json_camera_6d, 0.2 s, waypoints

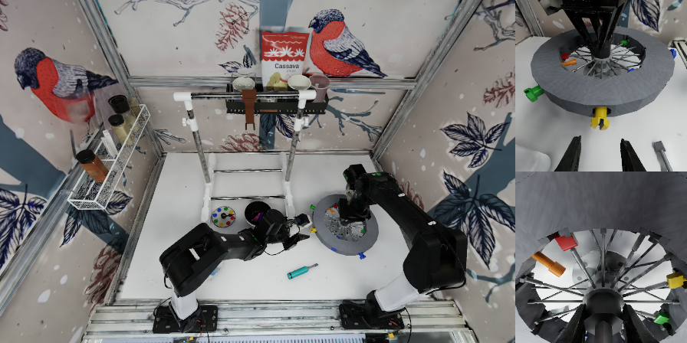R 332 179 846, -2 62 79, 99 12 -7, 32. L 172 223 829, 88 6 47, 26 77 -58, 33. Camera 894, 1 -63 -77
{"right": {"position": [0.332, 0.179, 0.846], "rotation": [0.140, -0.779, 0.611, 0.990, 0.120, -0.073], "gripper": 0.032}, "left": {"position": [0.172, 0.223, 0.829], "rotation": [0.397, -0.632, -0.665, 0.257, 0.773, -0.581], "gripper": 0.033}}

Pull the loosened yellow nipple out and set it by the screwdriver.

{"right": {"position": [0.332, 0.179, 0.845], "rotation": [0.140, -0.779, 0.611, 0.990, 0.120, -0.073], "gripper": 0.000}, "left": {"position": [0.180, 0.224, 0.833], "rotation": [0.381, -0.634, -0.673, 0.249, 0.772, -0.585], "gripper": 0.034}}
